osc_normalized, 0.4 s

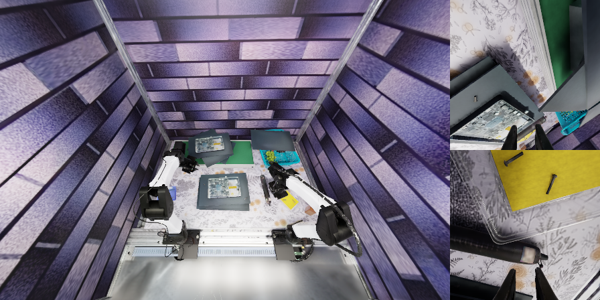R 211 -245 93, 1 -5 -100, -94 -35 1, 21. L 364 240 165, 27 -42 -87, 84 -34 42, 19. Camera -99 47 920, 63 1 -78, 0 -100 -2

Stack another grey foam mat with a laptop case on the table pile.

[0.022, -0.350, -0.047, 0.031, -0.005, -0.135, 0.55, 0.137, 0.100, 0.128, -0.205, -0.220, 0.053, 0.52]
